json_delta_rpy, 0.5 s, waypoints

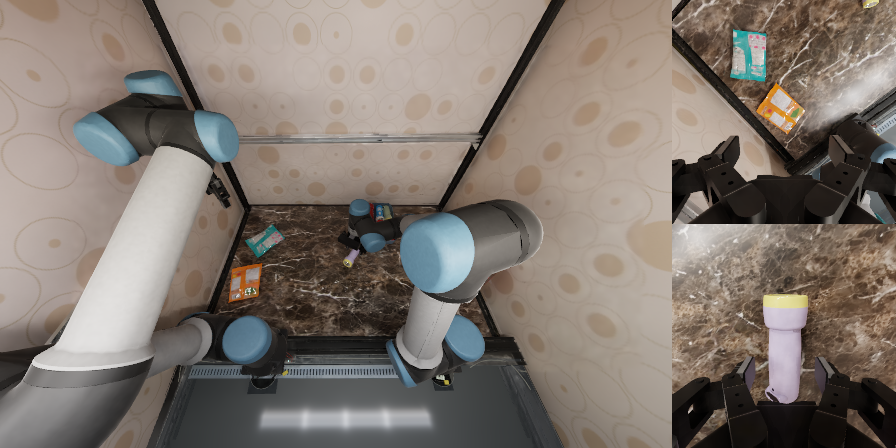R 404 -37 58, 1 0 -100, 54 84 0, 56. L 319 396 468, 0 0 -100, -65 -76 0, 85. Camera -127 56 884, 64 -1 -77, -1 -100 0

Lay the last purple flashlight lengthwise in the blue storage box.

{"right": {"position": {"x": 0.6, "y": 0.2, "z": -29.0}, "rotation": {"roll": -0.1, "pitch": 0.2, "yaw": 0.0}}, "left": {"position": {"x": 0.1, "y": 0.0, "z": -0.1}}}
